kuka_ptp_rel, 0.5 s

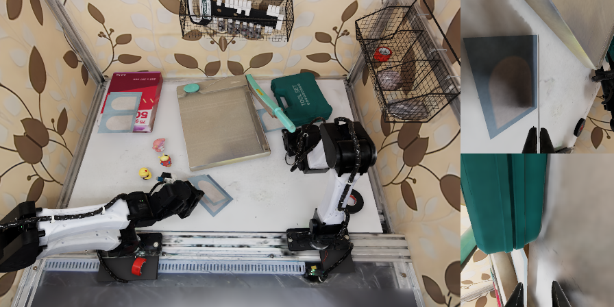R joints 1 112 29 51 -14 81, 408 -248 23, 83 27 -49, -47 -15 -87, 23. L joints -68 55 19 -11 -15 -104, 143 75 88, 50 -52 -69, 47 -51 72, 1. Camera -185 -30 919, 50 0 -87, -3 -100 -2

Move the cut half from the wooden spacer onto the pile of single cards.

R: PTP_REL {A1 0.71, A2 4.44, A3 5.51, A4 -0.22, A5 1.25, A6 0.75}
R: GRIP(22.2)
L: PTP_REL {A1 -1.81, A2 2.12, A3 -6.35, A4 8.01, A5 -1.33, A6 -1.32}
L: GRIP(0.0)
